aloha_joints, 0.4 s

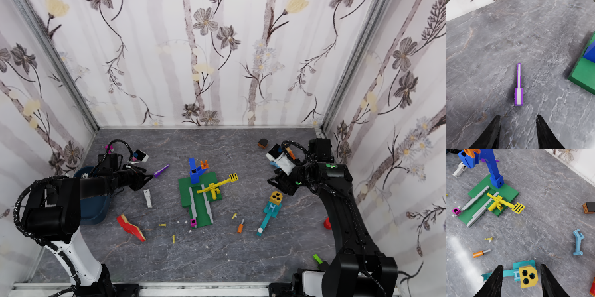R joints -5 74 65 -51 -36 -46, 313 -233 219, 44 54 -71, 77 -63 0, 38. L joints 5 106 51 7 33 30, 434 253 57, 59 -50 -63, -63 -77 2, 36. Camera -128 -65 903, 64 0 -77, 0 -100 0
[0.094, 1.852, 0.895, 0.116, 0.578, 0.519, 0.40, -0.082, 1.292, 1.128, -0.886, -0.624, -0.804, 0.42]

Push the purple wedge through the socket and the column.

[0.054, 1.962, 0.917, 0.244, 0.556, 0.487, 0.39, -0.082, 1.293, 1.128, -0.886, -0.624, -0.804, 0.42]
